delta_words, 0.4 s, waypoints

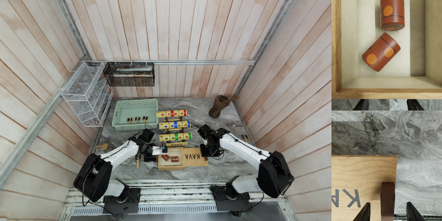R 249 821 318, -1 100 0, 100 1 3, 44. L -61 845 317, 44 90 2, 3 1 -100, 46. Camera 904, 0 77 63, 100 0 0

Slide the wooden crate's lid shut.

R down 4 near 2 tipaway 0 open 1 L left 3 down 10 near 6 tipnear 1 tipleft 1 close 1
